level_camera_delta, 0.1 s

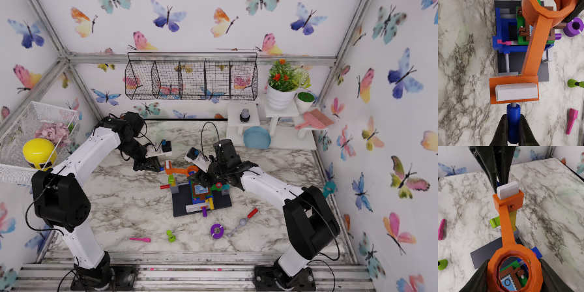R -88 696 443, -80 54 26, 31 0 95, 50. L -229 695 462, 45 89 0, 14 -8 -99, 13. Camera 881, 1 77 63, 100 -1 0

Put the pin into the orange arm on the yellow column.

R504511496496500496498 L500500500500500500497
